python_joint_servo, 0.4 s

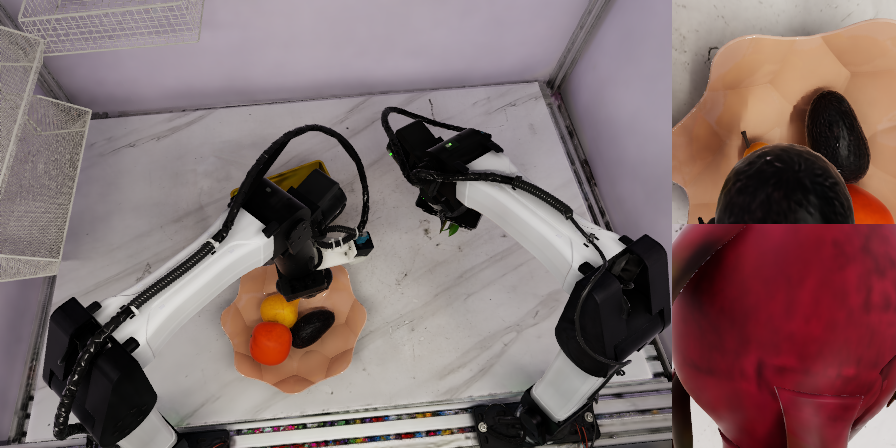R joints 26 102 88 -71 29 60, 342 -216 161, 28 -40 -87, -59 -79 17, 38. L joints -45 101 89 -73 3 35, 239 58 146, 1 -9 -100, -98 -18 0, 46. Camera -40 24 869, 46 -3 -89, -8 -100 -1
right.servo_j([0.459, 1.785, 1.536, -1.242, 0.498, 1.052])
right.gripper.move(0.038)
left.servo_j([-0.786, 1.760, 1.547, -1.266, 0.053, 0.607])
left.gripper.move(0.046)

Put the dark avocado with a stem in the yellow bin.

right.gripper.move(0.027)
left.servo_j([-0.654, 1.923, 1.772, -1.241, 0.049, 0.702])
left.gripper.move(0.042)
